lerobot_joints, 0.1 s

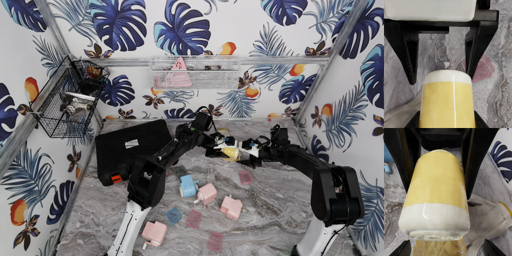R joints 1 106 68 -16 -50 -69, 430 -171 121, 37 77 -52, 92 -22 33, 73. L joints -34 137 124 -40 44 64, 429 -109 142, -1 -81 -59, -93 23 -30, 46. Camera -96 56 872, 67 -1 -74, -2 -100 0
{"right_j1.pos": 1.1, "right_j2.pos": 105.7, "right_j3.pos": 68.2, "right_j4.pos": -15.6, "right_j5.pos": -49.8, "right_j6.pos": -68.7, "right_grip.pos": 79, "left_j1.pos": -33.6, "left_j2.pos": 137.4, "left_j3.pos": 124.2, "left_j4.pos": -39.8, "left_j5.pos": 43.9, "left_j6.pos": 64.5, "left_grip.pos": 50}

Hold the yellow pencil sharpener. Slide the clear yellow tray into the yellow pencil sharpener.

{"right_j1.pos": -2.6, "right_j2.pos": 102.7, "right_j3.pos": 67.3, "right_j4.pos": -23.2, "right_j5.pos": -48.7, "right_j6.pos": -74.0, "right_grip.pos": 78, "left_j1.pos": -33.7, "left_j2.pos": 136.1, "left_j3.pos": 123.4, "left_j4.pos": -38.6, "left_j5.pos": 43.6, "left_j6.pos": 64.2, "left_grip.pos": 0}
